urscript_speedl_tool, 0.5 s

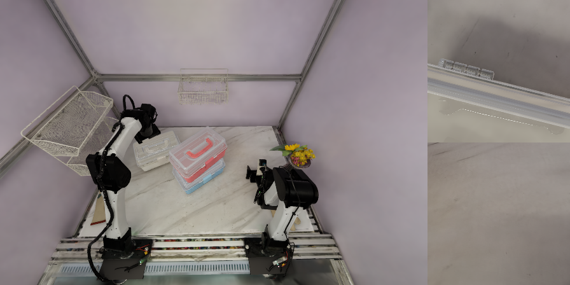R 256 769 438, -1 35 94, 100 0 1, 91. L -370 637 556, -31 89 33, 76 3 64, 78. Camera 801, 1 77 63, 100 -1 0

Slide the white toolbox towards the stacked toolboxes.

speedl(in_tool([0.000, 0.000, 0.000, 0.00, 0.00, 0.00]), a=5) # right
rq_move(0) # right
speedl(in_tool([0.075, -0.030, 0.092, -0.14, 0.00, 0.27]), a=5) # left
rq_move(9) # left
